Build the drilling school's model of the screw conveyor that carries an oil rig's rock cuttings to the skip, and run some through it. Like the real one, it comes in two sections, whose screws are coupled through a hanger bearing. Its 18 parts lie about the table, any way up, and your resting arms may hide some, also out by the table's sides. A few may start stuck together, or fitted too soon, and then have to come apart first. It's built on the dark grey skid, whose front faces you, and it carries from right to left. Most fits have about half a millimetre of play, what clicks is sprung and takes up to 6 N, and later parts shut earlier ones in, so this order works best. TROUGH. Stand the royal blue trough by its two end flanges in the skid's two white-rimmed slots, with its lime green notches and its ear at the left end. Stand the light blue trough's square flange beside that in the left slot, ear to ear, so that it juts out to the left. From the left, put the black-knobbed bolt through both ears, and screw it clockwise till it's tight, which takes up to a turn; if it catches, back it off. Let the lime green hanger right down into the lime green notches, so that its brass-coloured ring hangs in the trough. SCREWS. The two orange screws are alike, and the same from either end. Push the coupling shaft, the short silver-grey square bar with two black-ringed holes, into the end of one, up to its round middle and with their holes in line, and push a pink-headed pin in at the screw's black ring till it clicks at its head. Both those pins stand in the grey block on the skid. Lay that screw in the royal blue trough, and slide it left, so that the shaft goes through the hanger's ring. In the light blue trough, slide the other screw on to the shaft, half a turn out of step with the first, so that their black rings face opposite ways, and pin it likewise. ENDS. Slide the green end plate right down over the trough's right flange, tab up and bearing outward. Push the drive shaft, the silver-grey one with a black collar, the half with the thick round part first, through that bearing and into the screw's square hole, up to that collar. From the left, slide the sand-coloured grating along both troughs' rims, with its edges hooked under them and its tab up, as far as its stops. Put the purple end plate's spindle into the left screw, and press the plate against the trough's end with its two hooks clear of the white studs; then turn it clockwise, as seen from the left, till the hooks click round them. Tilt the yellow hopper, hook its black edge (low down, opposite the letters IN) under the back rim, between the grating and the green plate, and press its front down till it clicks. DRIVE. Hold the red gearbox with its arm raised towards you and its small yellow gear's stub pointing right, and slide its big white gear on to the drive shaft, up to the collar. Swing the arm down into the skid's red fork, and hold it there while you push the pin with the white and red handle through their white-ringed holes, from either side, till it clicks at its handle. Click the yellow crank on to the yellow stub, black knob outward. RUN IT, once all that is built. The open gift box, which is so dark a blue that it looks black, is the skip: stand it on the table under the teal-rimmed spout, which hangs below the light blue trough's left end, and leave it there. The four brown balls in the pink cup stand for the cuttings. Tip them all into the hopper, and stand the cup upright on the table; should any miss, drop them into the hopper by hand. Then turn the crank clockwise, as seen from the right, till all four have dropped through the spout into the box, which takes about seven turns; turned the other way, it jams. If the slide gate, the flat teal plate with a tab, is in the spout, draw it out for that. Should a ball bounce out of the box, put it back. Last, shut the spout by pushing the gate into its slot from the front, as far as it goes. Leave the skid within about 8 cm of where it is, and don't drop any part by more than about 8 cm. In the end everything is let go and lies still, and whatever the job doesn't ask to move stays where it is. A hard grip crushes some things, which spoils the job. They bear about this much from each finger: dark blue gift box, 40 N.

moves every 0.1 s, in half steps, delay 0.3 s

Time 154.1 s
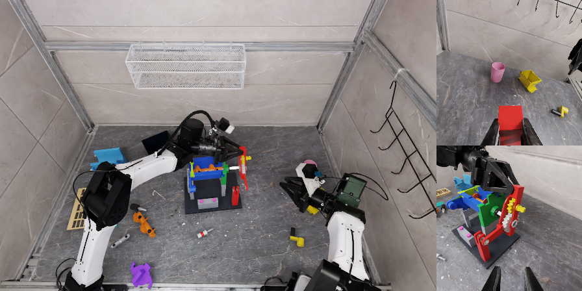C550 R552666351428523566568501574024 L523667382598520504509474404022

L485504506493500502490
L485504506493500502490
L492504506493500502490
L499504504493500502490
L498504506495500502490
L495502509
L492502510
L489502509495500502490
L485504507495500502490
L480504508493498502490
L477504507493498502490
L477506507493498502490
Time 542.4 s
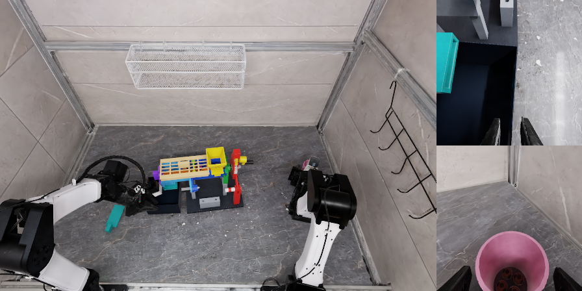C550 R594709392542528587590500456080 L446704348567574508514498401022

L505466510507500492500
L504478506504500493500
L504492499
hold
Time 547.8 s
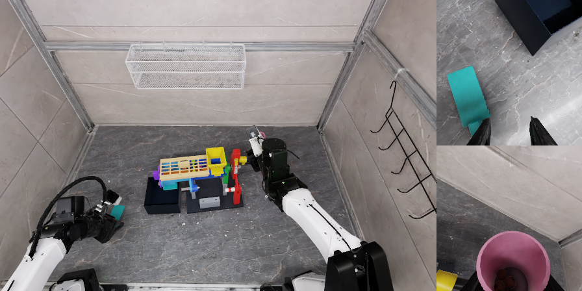C550 R535656384494535594587456522051 L415704334530582548588495453039

R440464477492480480500 L433526475490448511500
R461482485493486483500 L449518483492460510500
R468502487493490485500 L465510490496474507500
R473510487494490487500 L478504497498486506500
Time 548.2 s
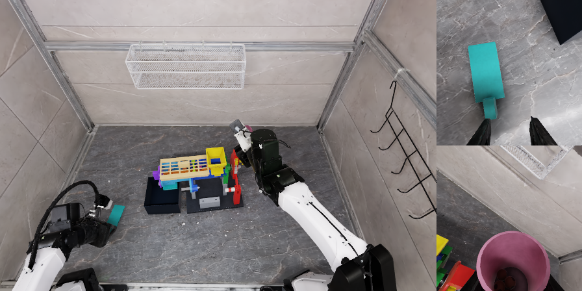C550 R523646381485536592580449532051 L407707331517585550596497473039

R468506487496490488500 L483500501499490504500
R472498490499492491500 L487500502499492504500
R475490492500494494500 L489500502499494504500
R481486494502494494500 L489498502500494506500
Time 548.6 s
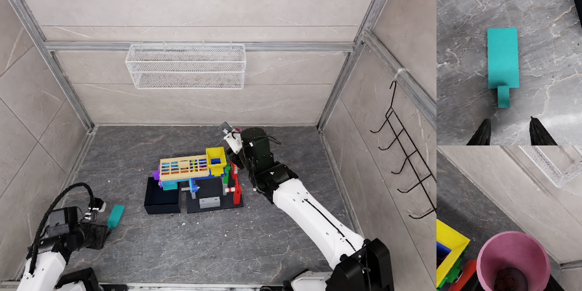C550 R517649379481541589573445541051 L403709329510586550599498484039

R485484495503496497500 L490498503501496504500
R487486495503496497500 L492498504
R484486497503496497500 L497498503
R484486497 L497496503
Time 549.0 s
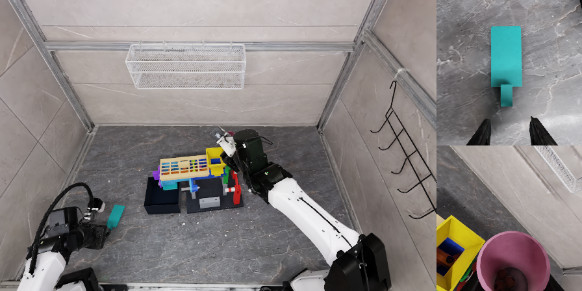C550 R513651378478544587569443545051 L402709329508586550599499486039

R491482497 L499496504
R496478499 L499496504
R500476500 L499496504
R500476500 L499498504
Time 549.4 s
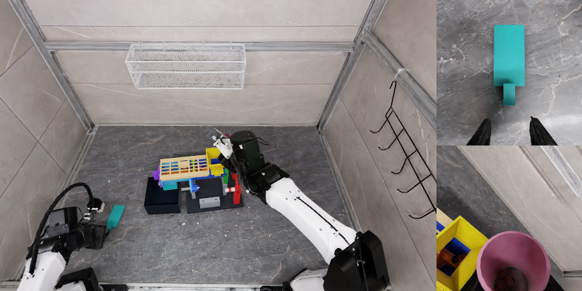C550 R510652378477545586566442548051 L402709328507587549599500487039

R500476500 L499496504
R500476500 L501496504
R500478500 L501496503
R501484498
R501490498
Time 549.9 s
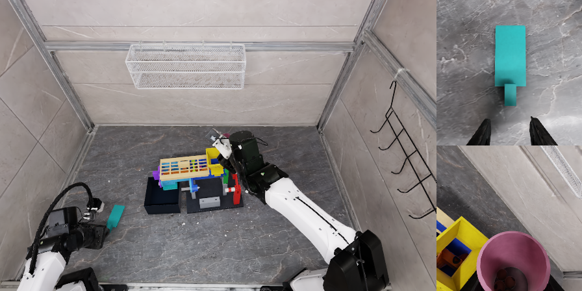C550 R510652378477544587566442547051 L402709329507587550599500487039

R501494496
R503496497
R503496497
R503496497
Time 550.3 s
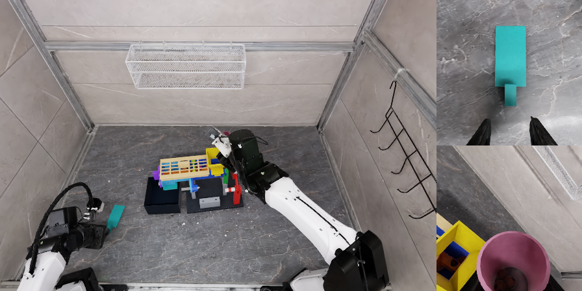C550 R510650378477543587566441546051 L402709329506586550599500487039

R501496496
R501496498
R501496498
hold
hold
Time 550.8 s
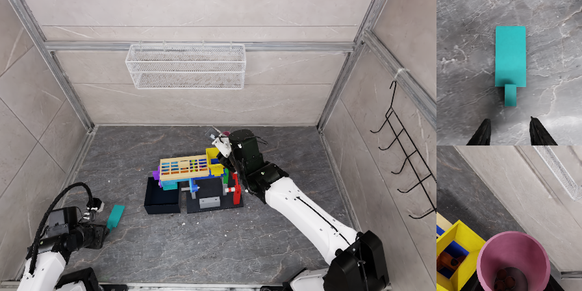C550 R510650378477543587566441546051 L402709329506586550599500487040

hold
hold
hold
R502504501501498485500
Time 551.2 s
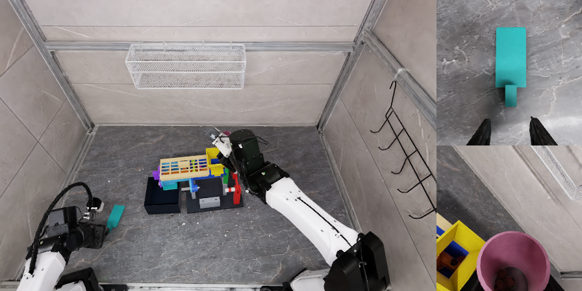C550 R510649378477543587566441546051 L402709329506586550599500487040

R504506501502498469500
R505510504504498457500
R506514506505500449500
R509524510502502446500
R511530510501502441500
R511532510500502443500
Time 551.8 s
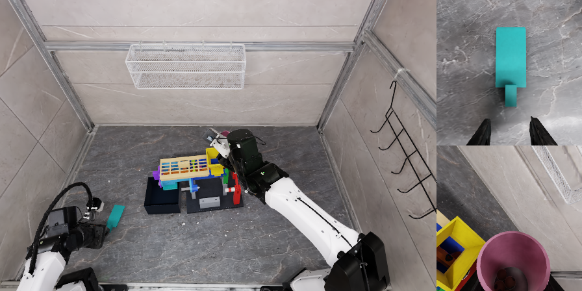C550 R510648377481543588559433545051 L402709329506586550599500487040

R509530510500504445500
R506530508500504449500
R502530507502504452500
R502530507502504452500
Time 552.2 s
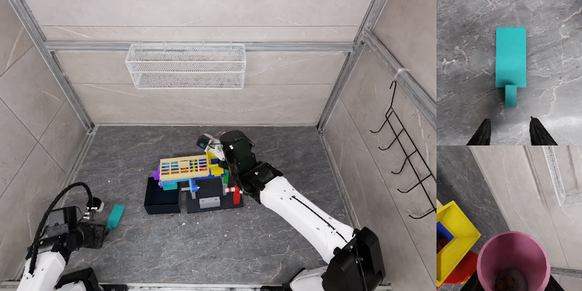C550 R511649377490543589543421543051 L402709329506586550599500487040

R502530507502504452500
R501530509503504454500
R499528508503504454500
R501524509503504461500
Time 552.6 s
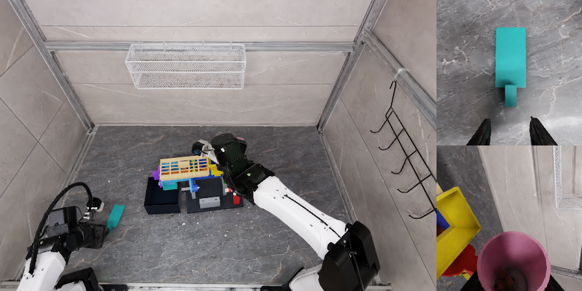C550 R510651377500543590522412542051 L402709329507586550599500487040

R501526509501504466500
R501524509501504471500
R499526508501504473500
R498526506500504475500
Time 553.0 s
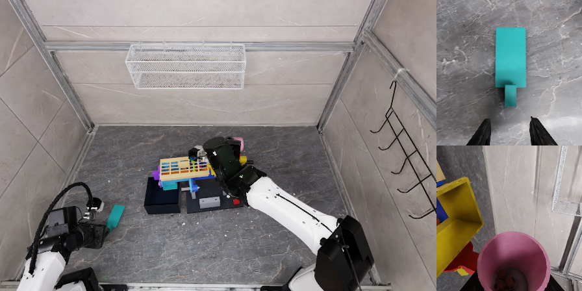C550 R510652377507540591506408540051 L402709329507586550599500487040

R498528506500504475500
R500530506498504474500
R500530506498504474500
R498532506499504472500
